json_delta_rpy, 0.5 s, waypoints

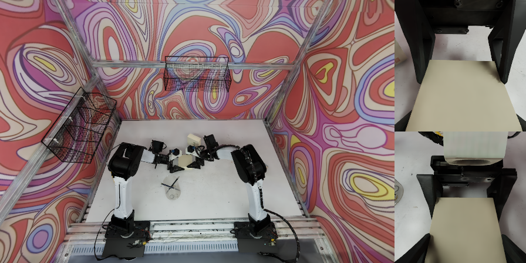R 361 28 45, -4 86 -51, 100 5 0, 82. L 360 67 18, 3 -92 -38, -100 -4 1, 86. Camera -142 -6 911, 65 -1 -76, 0 -100 2

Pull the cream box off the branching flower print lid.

{"right": {"position": {"x": -1.0, "y": -1.1, "z": 39.2}, "rotation": {"roll": 1.3, "pitch": -2.0, "yaw": 0.3}, "grip": 0.85}, "left": {"position": {"x": 0.0, "y": 0.7, "z": -0.5}, "rotation": {"roll": 0.0, "pitch": -0.4, "yaw": 0.0}, "grip": 0.90}}
